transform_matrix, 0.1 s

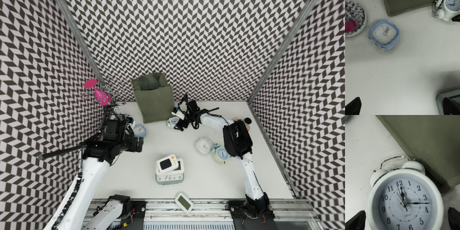R 496 34 40, 26 63 -74, 92 -40 -2, 92. L 264 268 210, 55 -8 -83, -15 -99 0, 93. Camera -42 65 794, 63 1 -78, 0 -100 -1
right matrix: 0.310 0.915 0.257 0.496 0.668 -0.402 0.626 0.034 0.676 -0.022 -0.736 0.040; gripper: 0.092
left matrix: 0.822 -0.146 0.551 0.264 -0.120 -0.989 -0.083 0.268 0.557 0.002 -0.831 0.210; gripper: 0.093

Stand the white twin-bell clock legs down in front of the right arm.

right matrix: 0.307 0.906 0.291 0.508 0.657 -0.423 0.624 0.054 0.688 -0.001 -0.725 0.031; gripper: 0.093
left matrix: 0.821 -0.146 0.552 0.265 -0.120 -0.989 -0.083 0.267 0.558 0.002 -0.830 0.210
